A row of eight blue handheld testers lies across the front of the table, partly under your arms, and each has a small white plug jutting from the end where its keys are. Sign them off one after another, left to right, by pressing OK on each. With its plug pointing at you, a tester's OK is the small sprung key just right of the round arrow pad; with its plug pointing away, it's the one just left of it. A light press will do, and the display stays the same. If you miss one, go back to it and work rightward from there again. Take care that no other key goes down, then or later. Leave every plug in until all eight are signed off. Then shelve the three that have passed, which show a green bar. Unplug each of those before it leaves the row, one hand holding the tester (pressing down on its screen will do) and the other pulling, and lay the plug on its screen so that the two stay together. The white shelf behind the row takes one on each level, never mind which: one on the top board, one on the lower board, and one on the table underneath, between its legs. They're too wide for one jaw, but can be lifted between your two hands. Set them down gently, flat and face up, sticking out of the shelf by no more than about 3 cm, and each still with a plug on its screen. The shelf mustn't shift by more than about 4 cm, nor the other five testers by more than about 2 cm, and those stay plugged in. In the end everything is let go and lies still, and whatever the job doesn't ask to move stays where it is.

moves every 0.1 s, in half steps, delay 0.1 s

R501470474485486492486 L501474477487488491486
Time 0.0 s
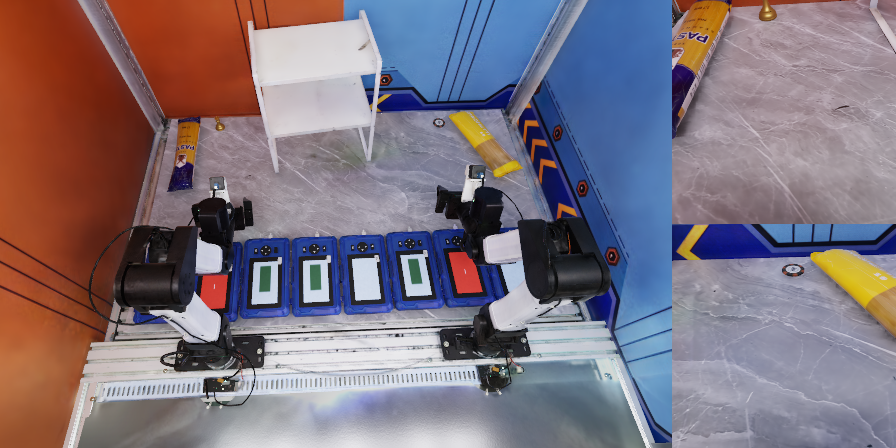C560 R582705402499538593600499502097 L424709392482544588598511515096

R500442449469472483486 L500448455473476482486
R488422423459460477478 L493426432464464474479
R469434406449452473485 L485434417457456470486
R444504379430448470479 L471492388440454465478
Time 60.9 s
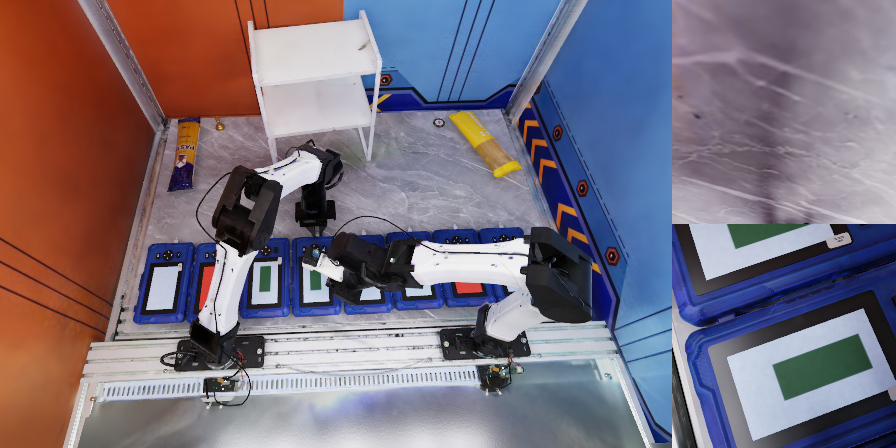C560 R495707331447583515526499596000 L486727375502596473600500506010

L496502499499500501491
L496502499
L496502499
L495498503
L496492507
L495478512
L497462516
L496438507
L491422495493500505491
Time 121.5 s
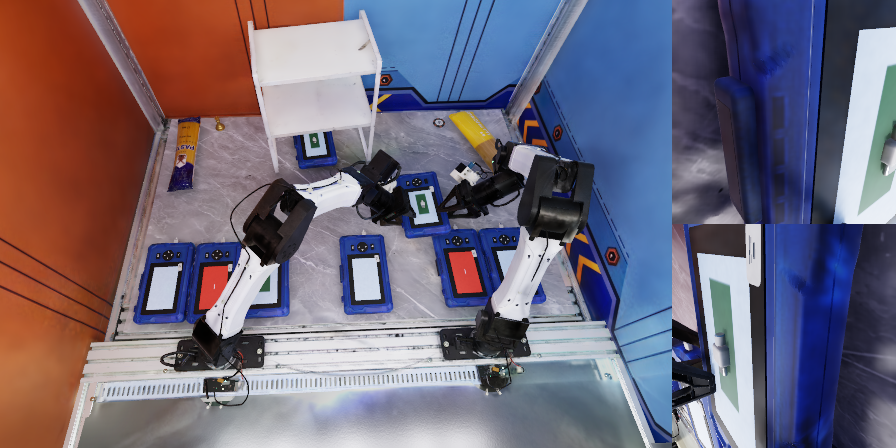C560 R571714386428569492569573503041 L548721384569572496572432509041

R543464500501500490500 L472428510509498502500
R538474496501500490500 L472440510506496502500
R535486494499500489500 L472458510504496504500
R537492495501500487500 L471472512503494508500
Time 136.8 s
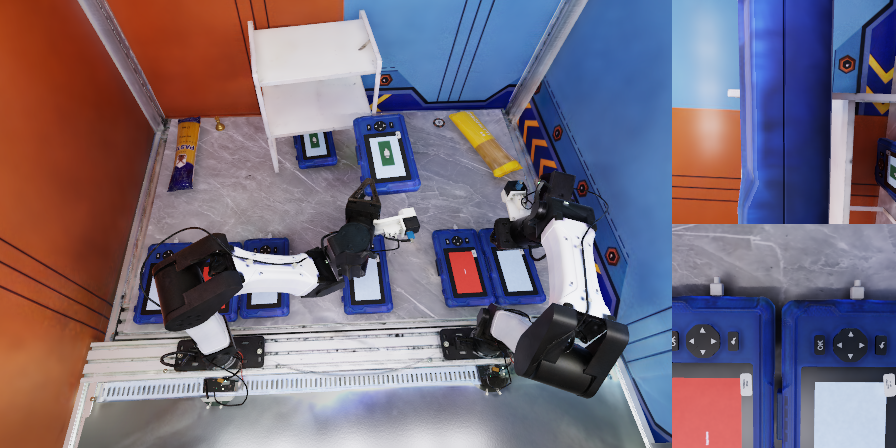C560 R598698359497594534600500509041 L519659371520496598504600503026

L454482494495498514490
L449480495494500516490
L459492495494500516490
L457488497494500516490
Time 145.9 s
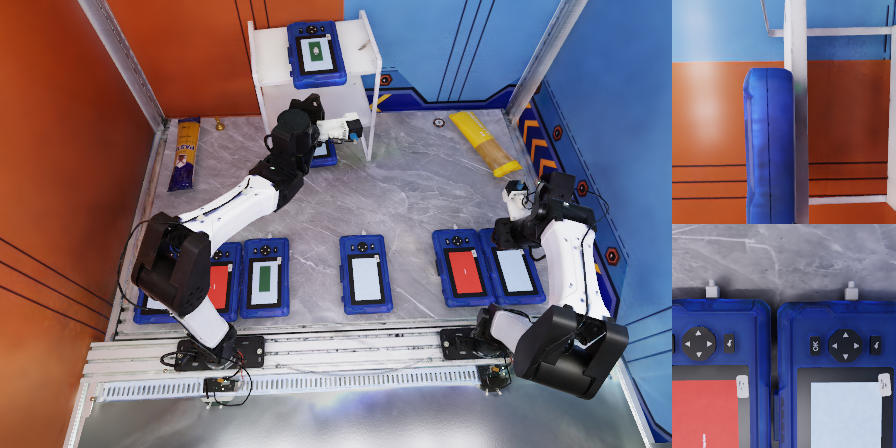C560 R598698359498594535600499508041 L491640416516501599498600499000

L528494511
L520494507
L517494505
L513494503
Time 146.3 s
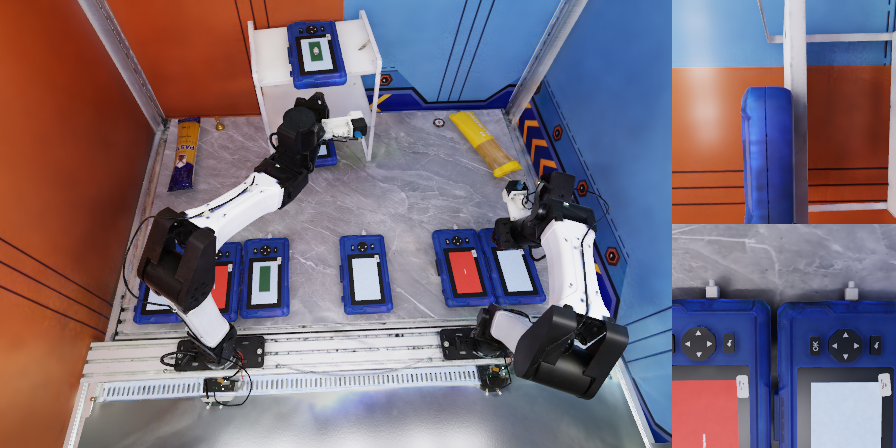C560 R598698359498594535600499508041 L493641417516501599498600499000

L513494503
L513494503
L513494503
L511494502
L507496501
L503496500
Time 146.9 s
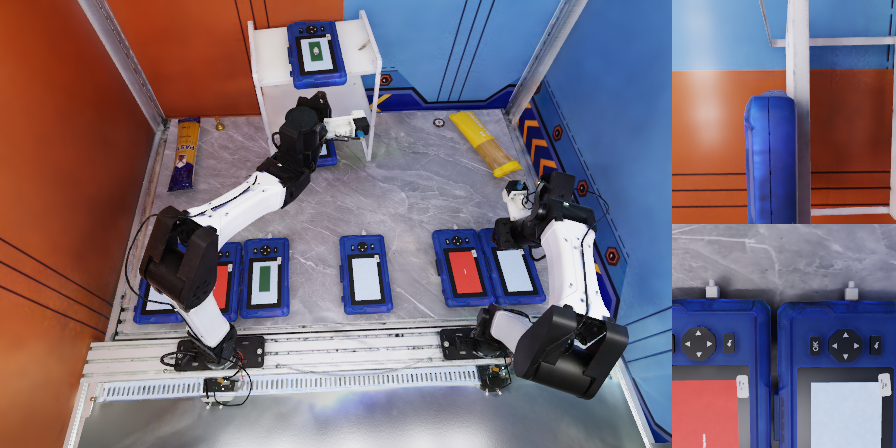C560 R598698359498594535600499508041 L494640417516500599498600500000

hold
hold
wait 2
L499506513
L497512524
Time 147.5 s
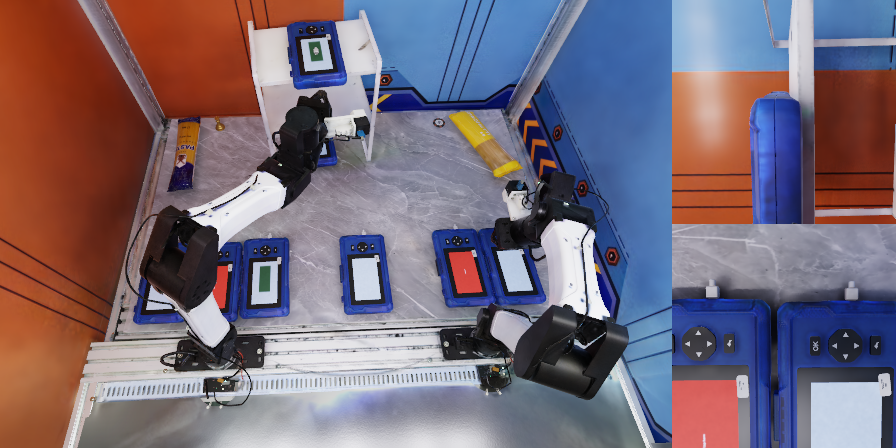C560 R598698359498594535600499508041 L494640417516499599498600501000

L494512537
L491510543
L489502533
L489498530
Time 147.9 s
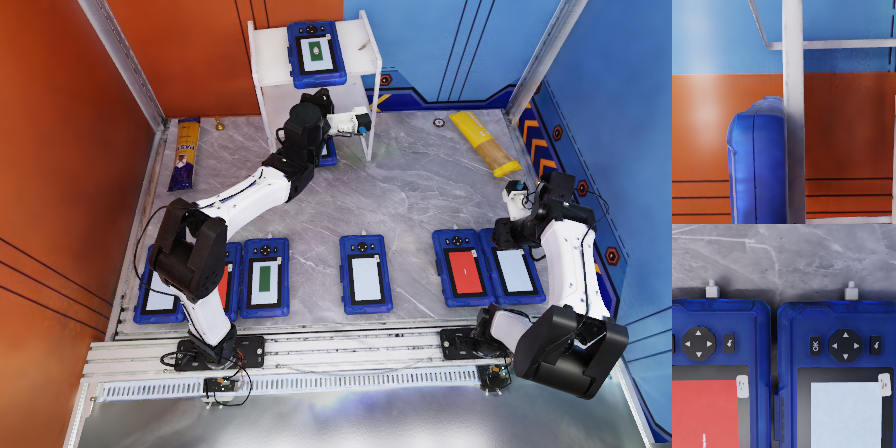C560 R598698359498594535600499508041 L495641423516500599498600501000

L489498528
L488500529
L485502526
L484504524
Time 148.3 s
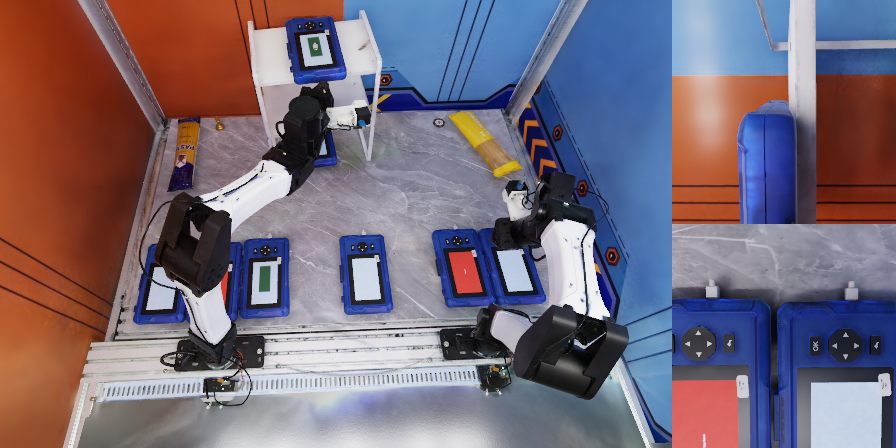C560 R598698359498594535600499508041 L495640426517498599499600502000

L486504525
L486504525
L486506525
L485508516
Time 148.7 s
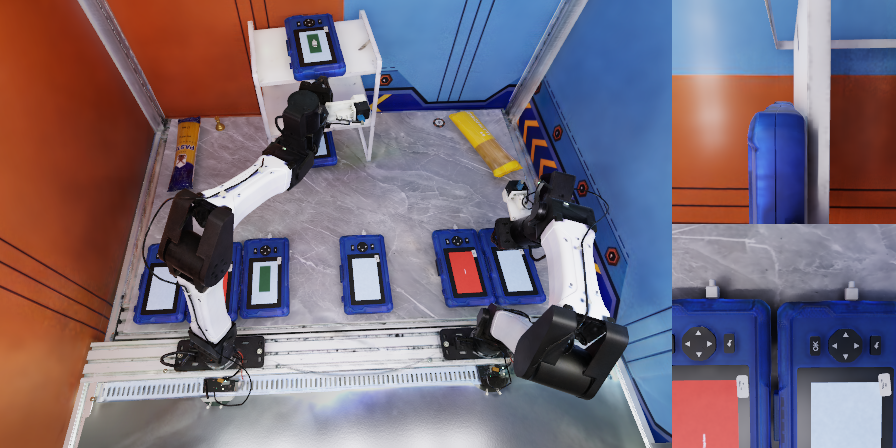C560 R598698359498594535600499508041 L495639429517497599499600503000

L487510512
L486514509
L485514508
L485514508
L488514508
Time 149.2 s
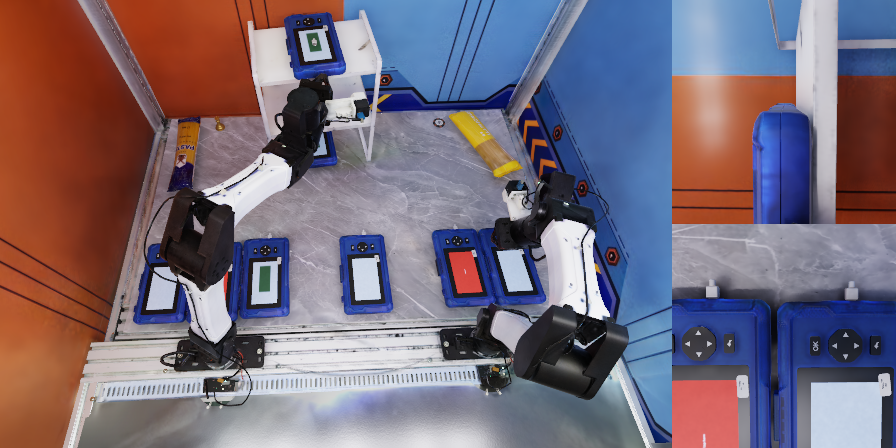C560 R598698359498594535600499508041 L495639430517497598499600503000

L488514508
L493512505
L496510502
L499506501
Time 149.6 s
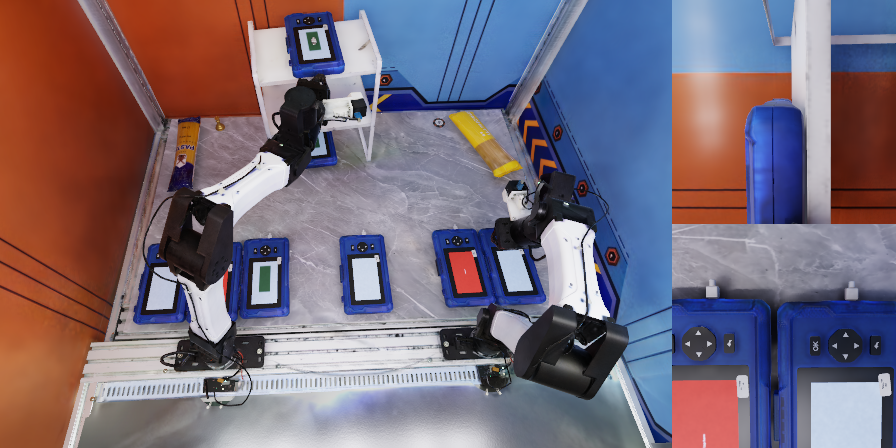C560 R598698359498594535600499508041 L493640430517499599499600501000

L500504500
hold
hold
hold
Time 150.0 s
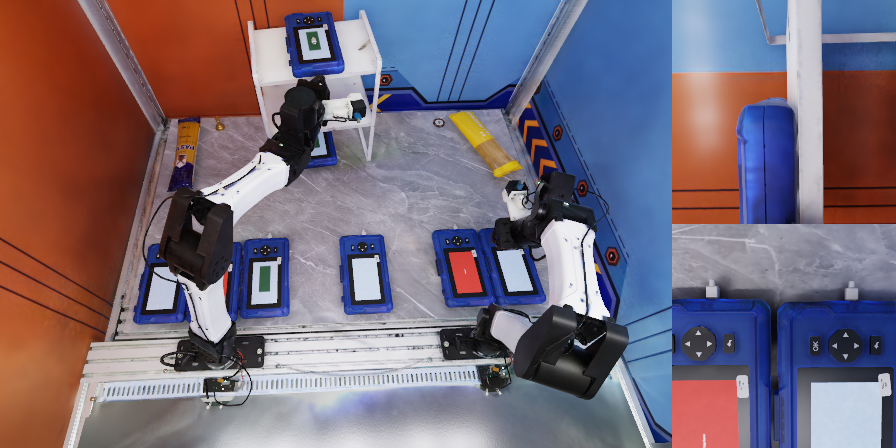C560 R598698359498594535600499508041 L493640430517500599498600500000

hold
R451502492503488503500 L505496470
R405504483504476504500 L509492441
R369506473506466505493 L515506398
R366504470503470505493 L521504364
R372508470502476504493 L505502379496488486514
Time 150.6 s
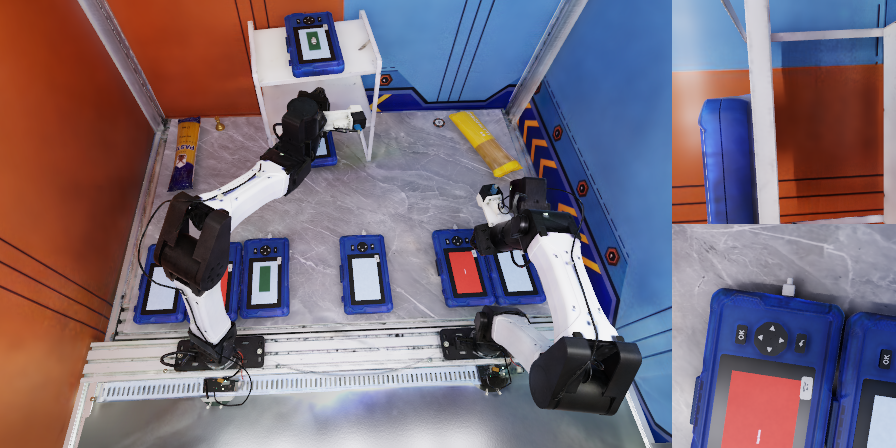C560 R579698355488592537596501530034 L495648420517506598495600495000

R375510472502480504500 L481504416488472474506
R378510475504482504494 L456518447477456466505
R379504483509484505500 L442548457464450465500
R375504491512486505494 L442562454457448467505
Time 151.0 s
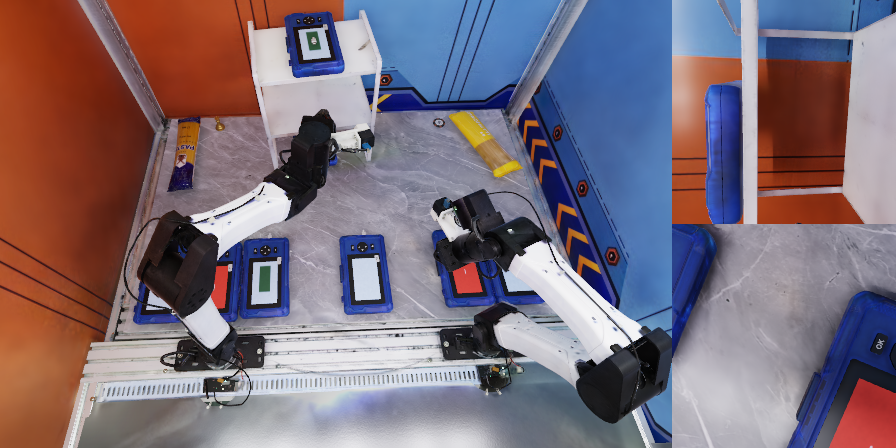C560 R556700347477592532586503551028 L492652411503515599508599485005

R371504495512484505500 L447556448458448466500
R365498498513484509495 L449548446460448464500
R358490503516482512500 L447556445457448464500
R349478505518480516494 L448568444454448467505
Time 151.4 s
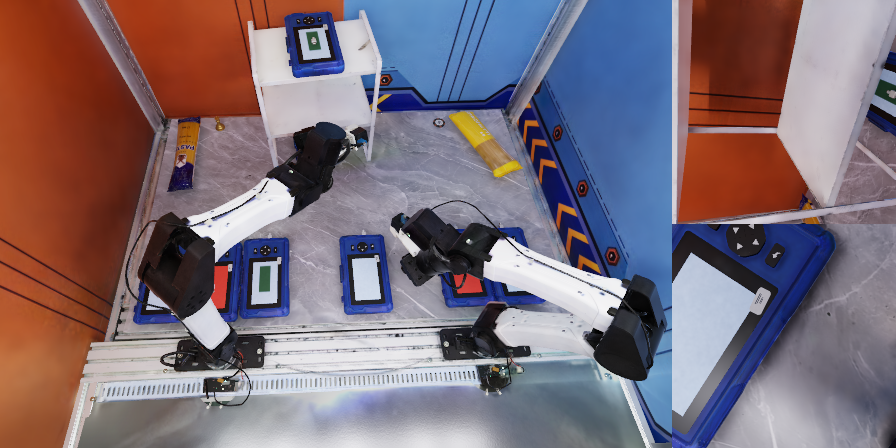C560 R539704342475593528578503563022 L487658407486533593527592471007

R342476504519476517500 L451584443451448470505
R339476501517474517494 L451594441447450472505
R338480499517472517500 L449594436447450472500
R337480494517472517495 L452588434449452471500
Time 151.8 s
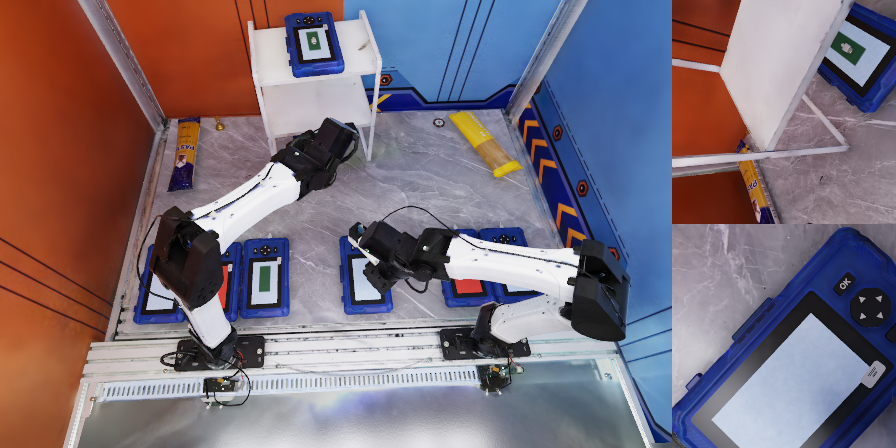C560 R516705338467591526566503575015 L481667403473555579550578462013

R337482492517468517500 L449582434447450469500
R336482489515466516500 L451582435447450469506
R336484489515464516500 L455580433447452469506
R336486483514462515495 L459580432447454469506
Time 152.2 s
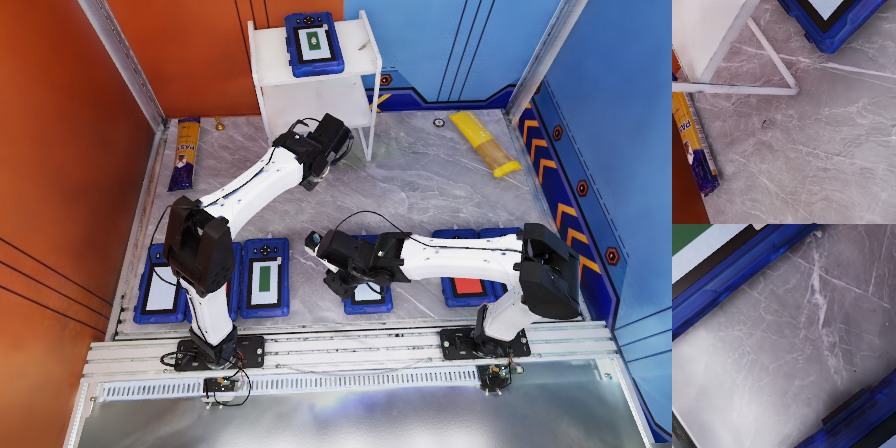C560 R490705335458588522551502586011 L472680397466578553573557462019

R337488476512460513495 L463576430446454468500
R337490473512458513493 L467572431447454466500
R338492472511458512500 L470570431447454466500
R388514478509468511500 L472568429447456466505
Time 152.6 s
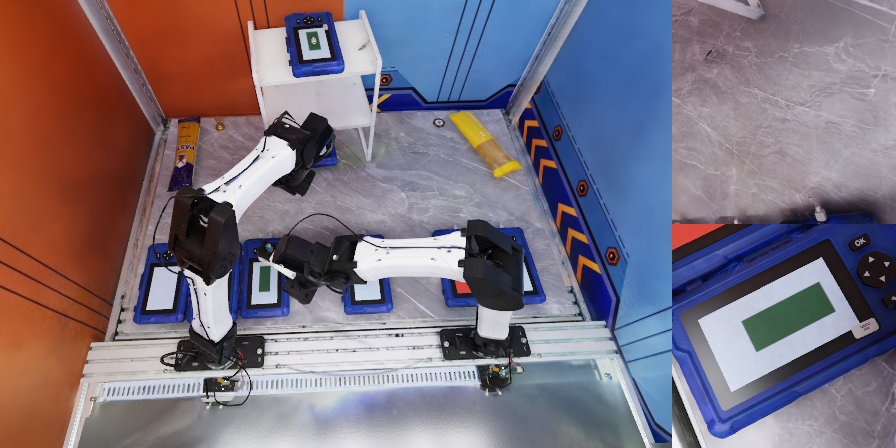C560 R466705331450585517533501594000 L464692391471592525589536472022

R437536487507480507500 L476566431447456466505
R480548493506490502500 L476564431447458466505
R484550497504494501500 L474564426444458467500
R486546498503496503500 L472560420444458467505
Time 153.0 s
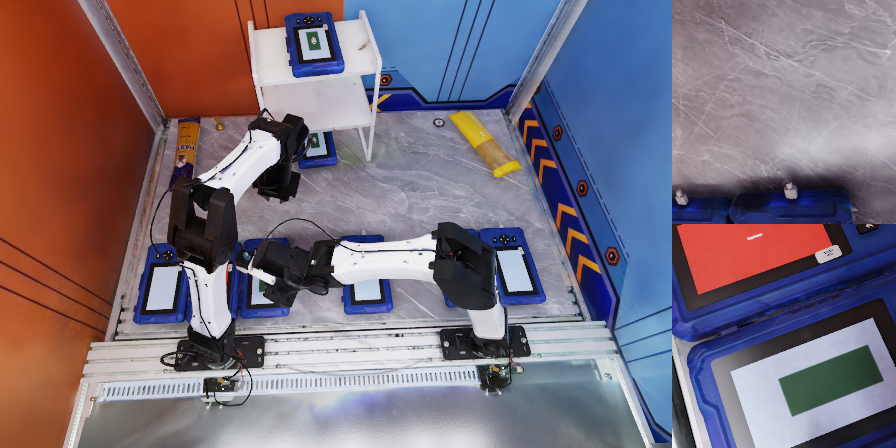C560 R460709330448584515527500596000 L458702386485599500598515490028

R484540497 L471558413441458467500
R486528498 L484550424455472476500
R486518498 L499544441468486485500
R486514498 L511534454478498491500
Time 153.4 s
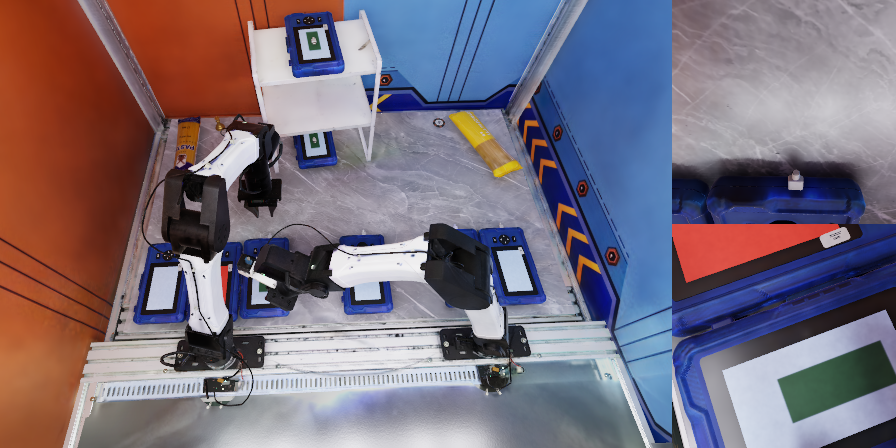C560 R460713330447584515527500596000 L451711379499598480600502508031

R489514498 L516530464486502495500
R490514496 L512520471490504496500
R491516498 L511514470489504498500
R493514496 L508508470489504498500
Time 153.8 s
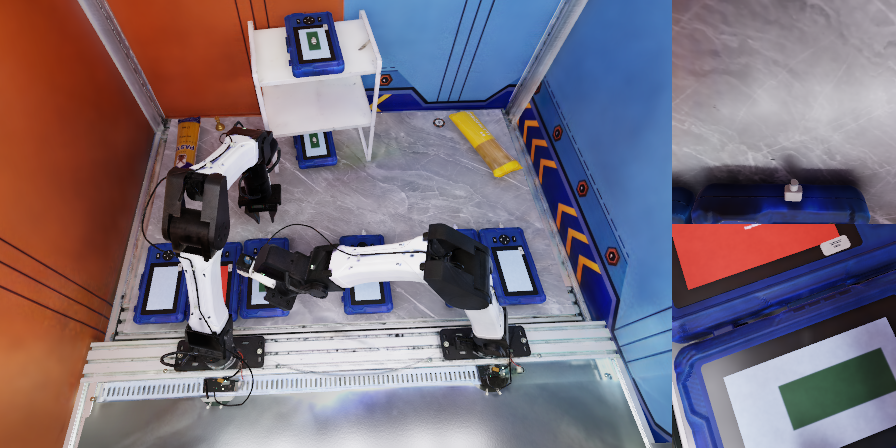C560 R459713330446583515526500596000 L452714379502598479600500508031

R496510496 L508506470489504498500
R497502497 L507506468487504499500
L505506467487504499500
L505504470489504501500
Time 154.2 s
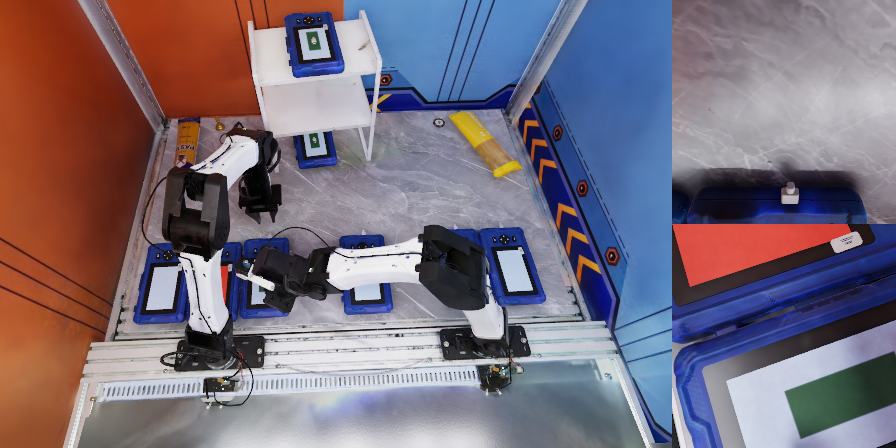C560 R458714329446583515525499597000 L453714378502597478600500508031

L504502474492504501500
L500498484494502500500
L499496492
L497496497
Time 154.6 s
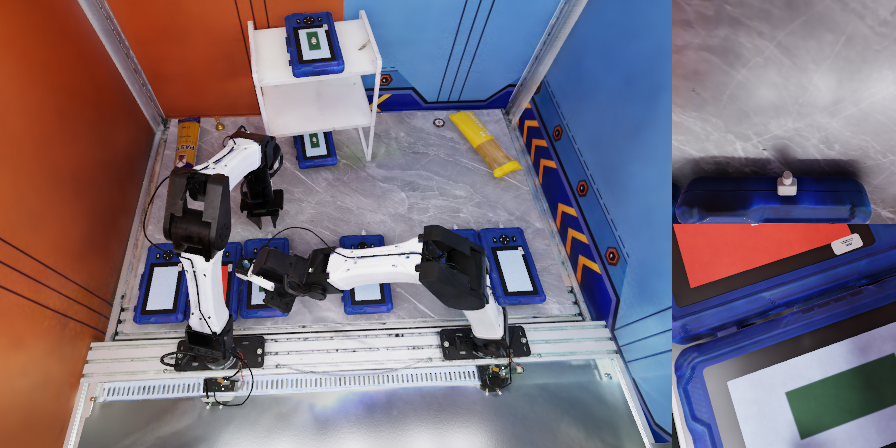C560 R458714329446583515525499597000 L453715375502596474600500507031

hold
hold
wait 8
R499516501 L500518500500502500494
R499530501 L500536500500502500494
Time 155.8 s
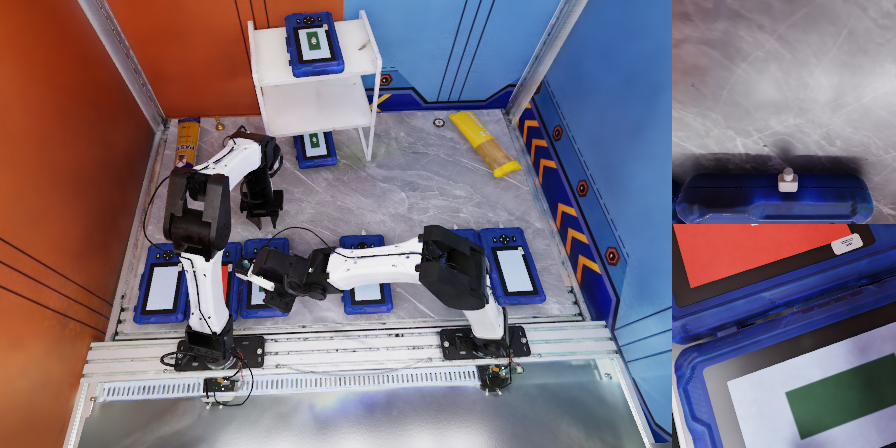C560 R458714329446583515525499597000 L453715375502596473600500507030

R497540503 L499546501
R497538503 L500548506
R495528503 L502544507
R492514503 L502542507
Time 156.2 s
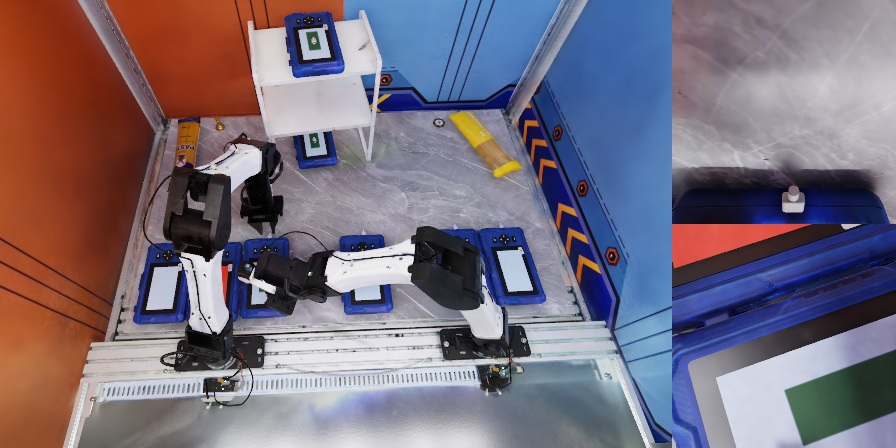C560 R459720329448584514525499597000 L453720373502596473600500506026

R492506503 L502534507
R499510501500500500500 L503530505
R504516501 L503528503
R507518501498500496500 L501526501
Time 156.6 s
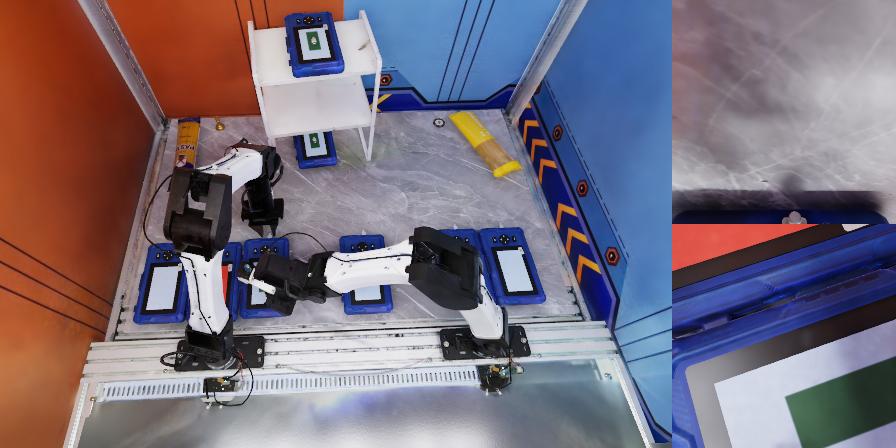C560 R458720329447583515525499597000 L453723373502596474600500506026

R508522499 L501522499
R514526499499500492500 L503520500
R516528500498502490500 L503518497
R516528500498502490500 L503514500
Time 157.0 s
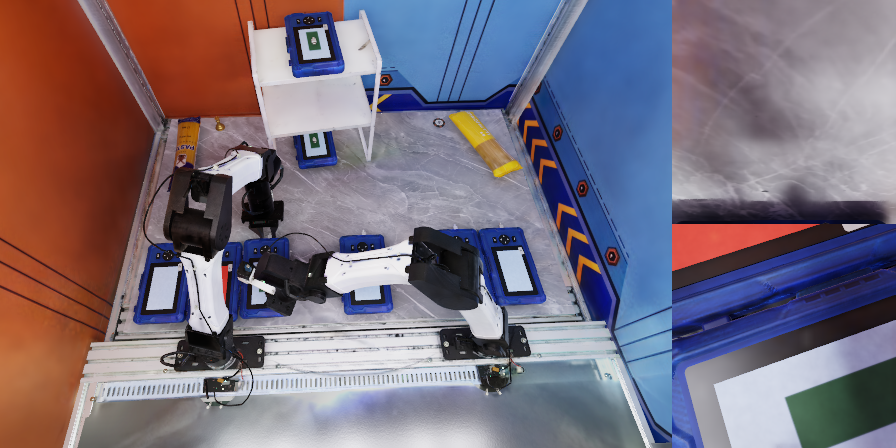C560 R458720329446583515525499597000 L453724373502597474600500506026

R514528499498500490500 L503512500
R515528498498500490500 L504510498
R514528499498500490500 L503510497
R514528499498500490500 L501510499
R514528499498500490500 L501510499
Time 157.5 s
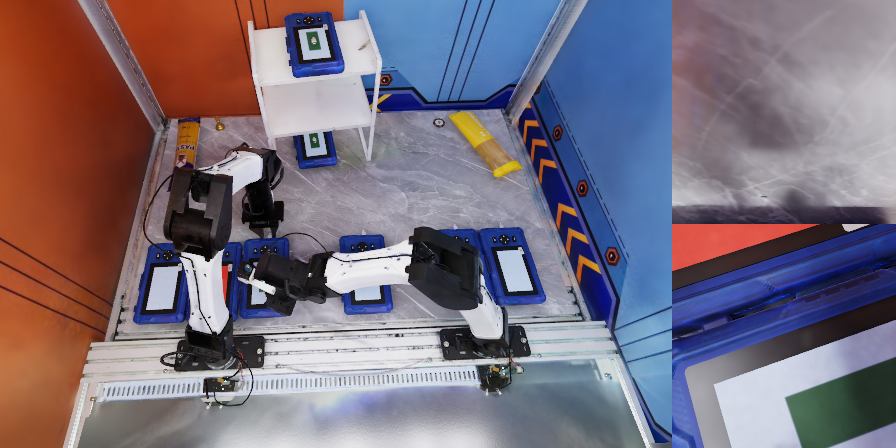C560 R458720329446583515525499597000 L453724373502597474600500506026

R514526499499500492500 L501508499
R514526499499500492500 L501506499
R514526499499500492500
R514526499498500490500
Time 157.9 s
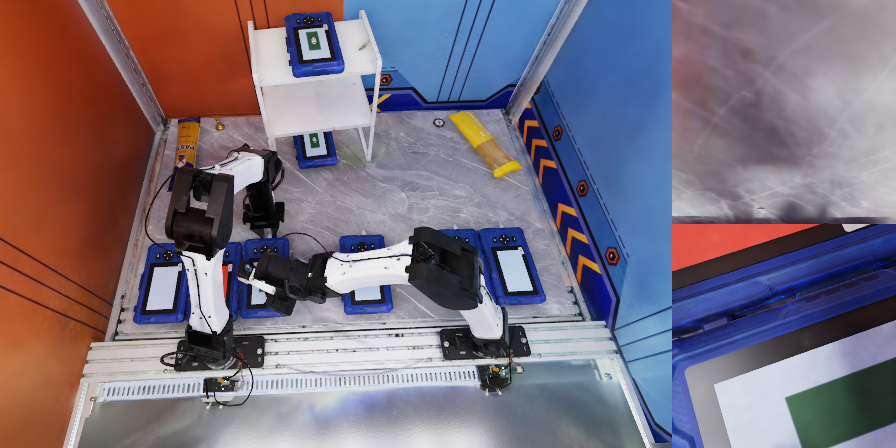C560 R458720329446583515525499597000 L453726373502597474600500506026

R515526498498500490500
R515526498498500490500
R515526498498500490500
R515526498498500490500 L500500497500500500488
R515526498498500490500 L500500500500500500488
R515526498498500490500 L500500500500500500487
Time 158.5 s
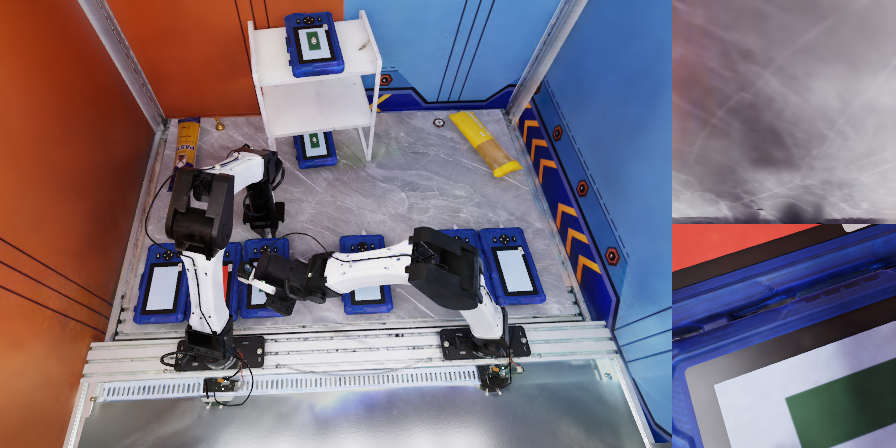C560 R458720329446583515525499597000 L453726373502597474600500506015

R515526498498500490500 L499500499500500500493
R515526498499500492500
R515526498499500492500
R514526499498500490500
R515526498498500490500
R515526498498500490500 L499500499499500501490
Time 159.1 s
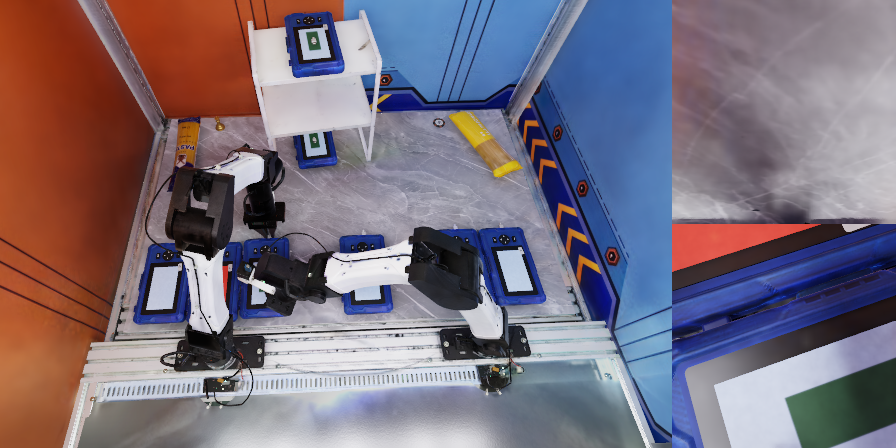C560 R458720329446583515525499597000 L454726373502597474600499506010

R515526498498500490500 L499500499499500501490
R515526498498500490500 L499500499499500501491
R515526498498500490500
R515526498498500490500
R515526498498500490500
R515526498498500490500
R515526498498500490500
R515526498498500490500
R515526498499500492500
R515526498499500492500
R514526499498500490500
R515526498498500490500
R515526498498500490500
R515526498498500490500
R515526498498500490500
R515526498498500490500
R515526498498500490500
R515526498498500490500 L499500507503500500491
R515526498498500490500 L499500513
R515526498499500492500 L501500514
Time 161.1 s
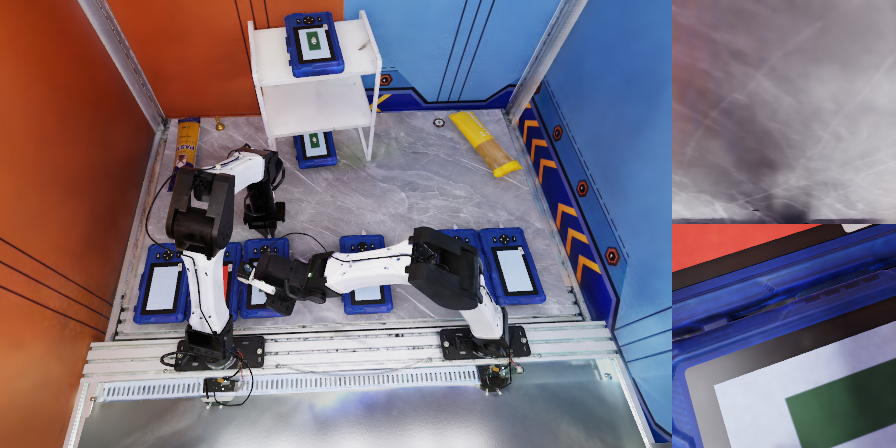C560 R458720329446583515525499597000 L454726373502596473600500506010

R515526498499500492500 L501500520508500499491
R515526498498500490500 L500500527511500499491
R515526498498500490500 L500500527513500498491
R515526498498500490500 L501500533515500498491
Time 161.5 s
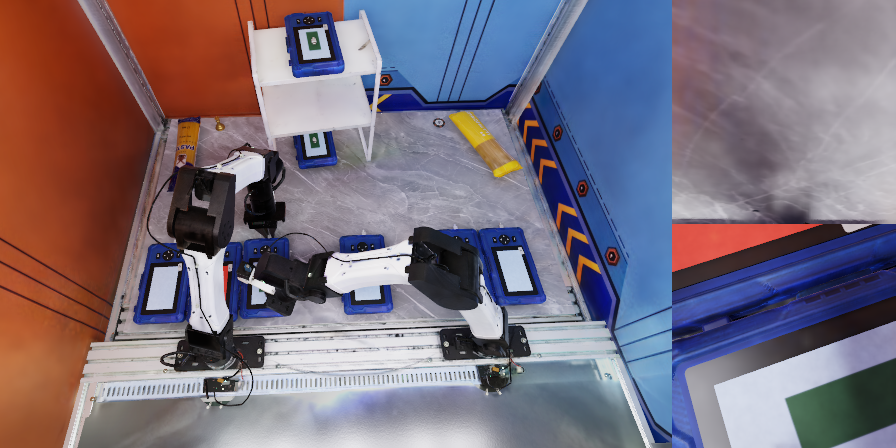C560 R458720329446583515525499597000 L454726373502596472600500506010

R515526498498500490500 L502500540517500499491
R515526498498500490500 L502500540517500499491
R515526498498500490500 L502500540517500499491
R515526498498500490500 L501500538518500497491
R515526498498500490500 L501500538518500497491
R515526498498500490500 L501500538517500499491
R514526499499500492500 L504500538517500499491
R515526498498500490500 L504498535515500498491
R515526498498500490500 L505500534515500498491
R515526498498500490500 L503500532515500498491
R515526498498500490500 L503500532515500498491
R515526498498500490500 L505500531514500496491
R514526499499500492500 L505500531514500496491
R515526498498500490500 L505500528513500498491
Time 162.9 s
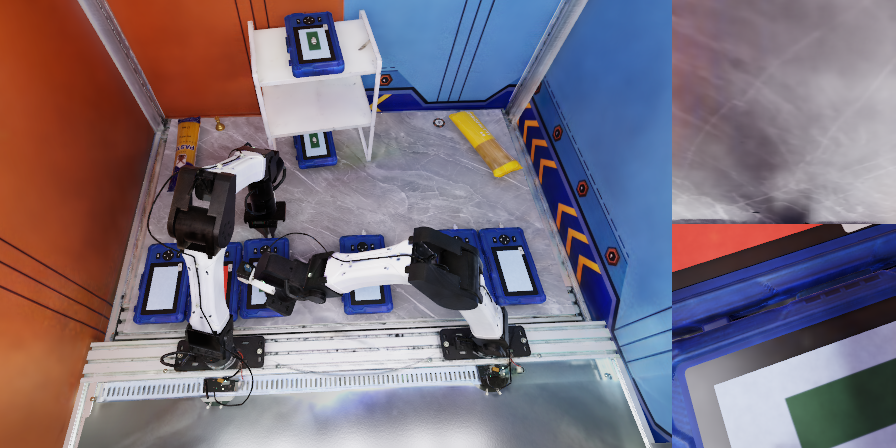C560 R458720329446583515525499597000 L454726374501597474600501506010

R515526498498500490500 L504500522511500496491
R515526498498500490500 L501498477491500498491
R515526498498500490500 L498498448477500499491
R515526498499500492500 L496498441474500499491
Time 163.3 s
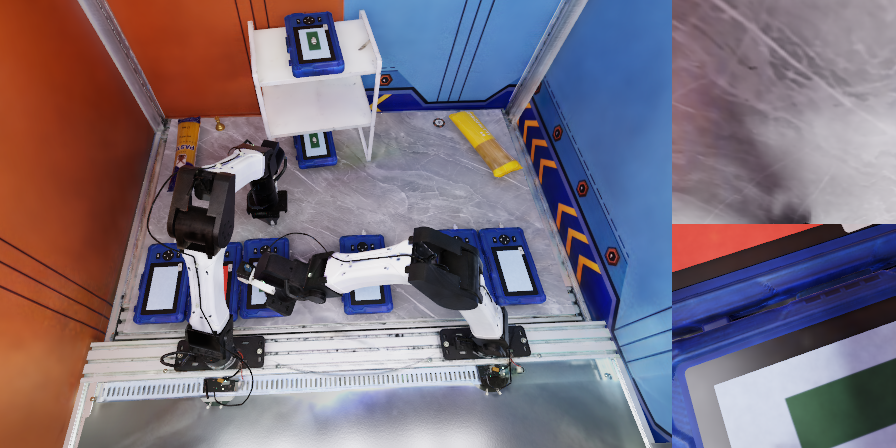C560 R458720329446583515525499597000 L455726385502600490600499505010

R515526498498500490500 L500500500500500500491
R515526498498500490500 L500500500500500500491
R515526498498500490500
R515526498498500490500 L500498494
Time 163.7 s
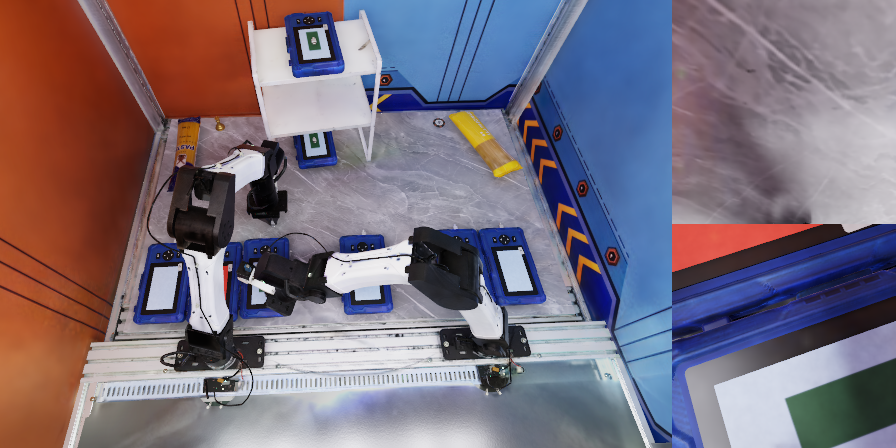C560 R458720329446583515525499597000 L455726385502600491600498505010

R515526498498500490500 L499498489
R515526498498500490500 L499498486494500500491
R515526498498500490500 L499498486494500500491
R515526498498500490500 L498498485493500502491
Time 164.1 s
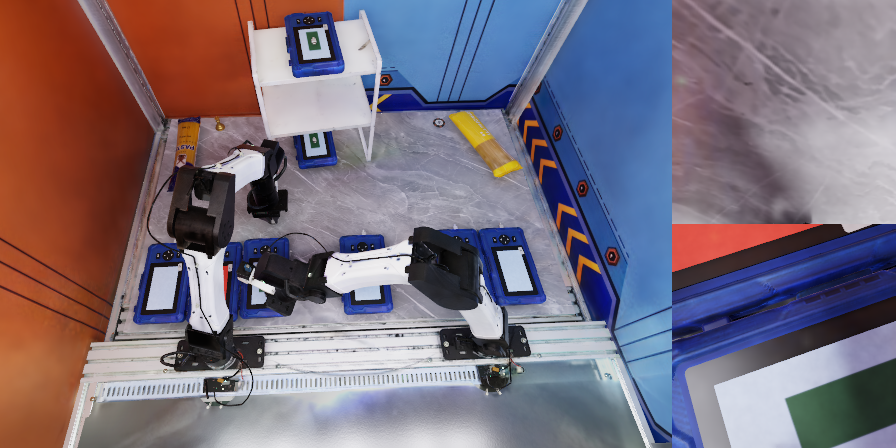C560 R458720329446583515525499597000 L455726386503600492600498505010

R517526499498500490500 L498498485493500502491
R516526500499500492500 L499498486493500502491
R515526498499500492500 L499498489
R515526498499500492500 L500498494
R515526498498500490500
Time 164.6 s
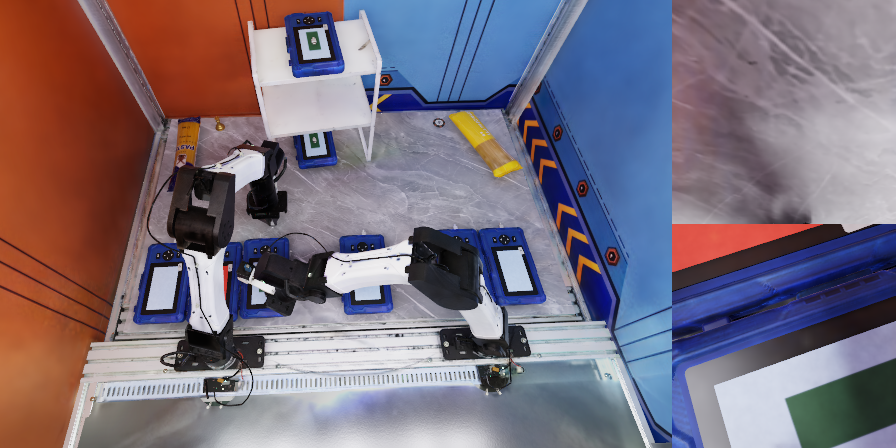C560 R458720329446583515525499597000 L454726384502599489600499505010

R515526498498500490500
R515526498498500490500
R515526498498500490500 L502498504
R515526498498500490500 L502498504
R508496499500500494500 L501484501
R504472501500500497500 L500472497
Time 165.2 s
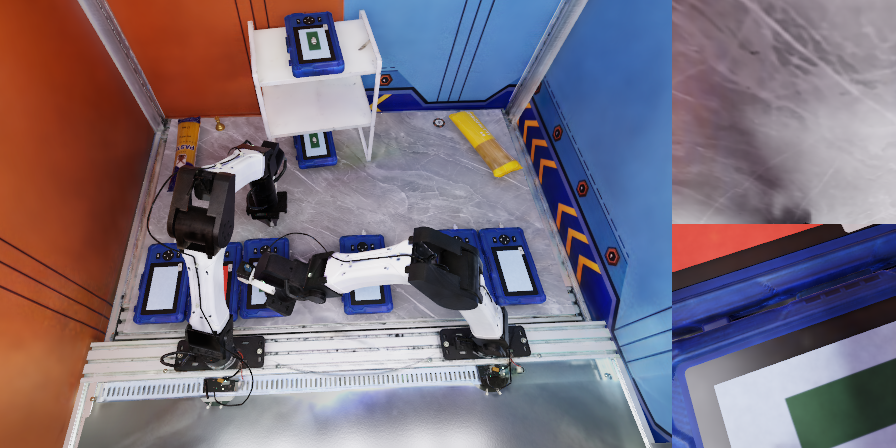C560 R458720329446583515525499597000 L454726384502599489600499505010

R500456503500500500500 L500466494
R509440502 L496456483492500501491
R513424503 L496446475482500500491
R519408503503500508500 L494440465473500500491
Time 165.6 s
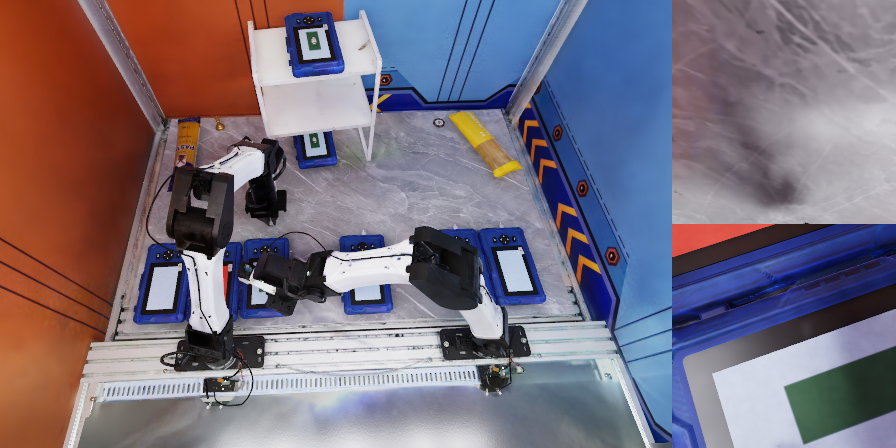C560 R460720329451586514525499597000 L454721383501599486600499505010

R521392503504500511500 L491446452465500501491
R509394508504500517500 L490470451467500501491
R499410507504500517500 L490492457473500500491
R493432507504500517500 L494508465480500501491
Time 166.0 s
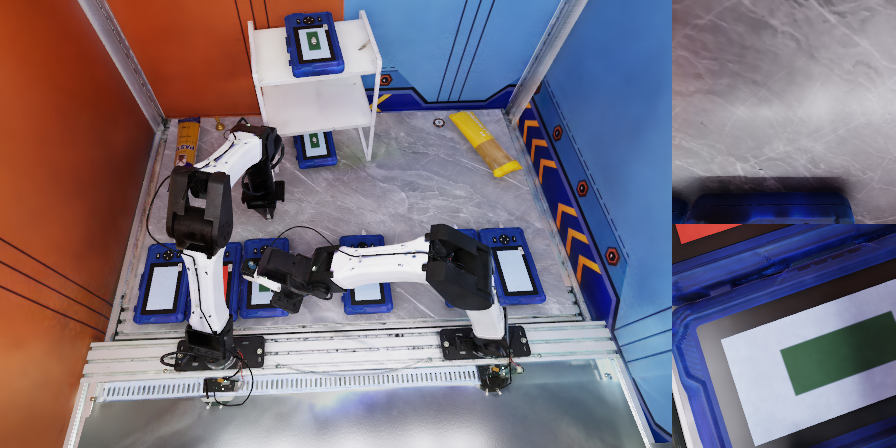C560 R464714329452587514525498597000 L454713380501597477600500505010

R490444505504500514500 L494512476486500501491
R488442505504500517500 L496512483489500501491
R486440507504500517500 L496514486492500501491
R486442507504500517500 L496512489492500501491
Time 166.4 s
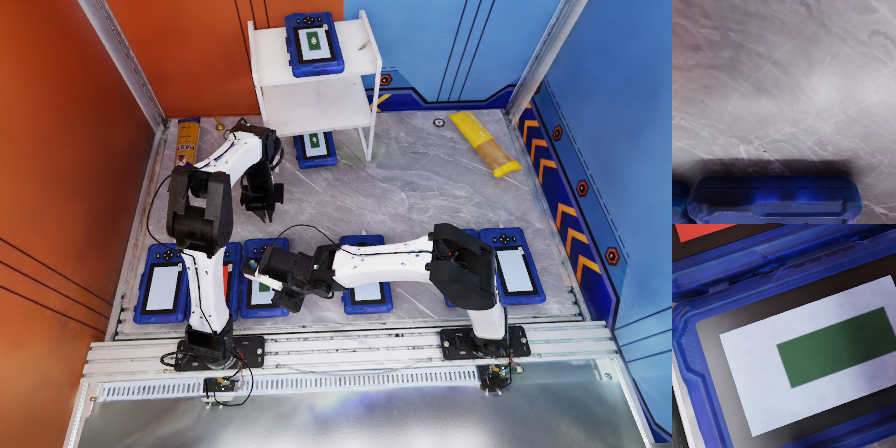C560 R465713329452587514525498597000 L454713378501596473600501505010

R488452505504500514500 L498508493
R489472504502500510500 L498506493
R490492502 L500502497
R494502500
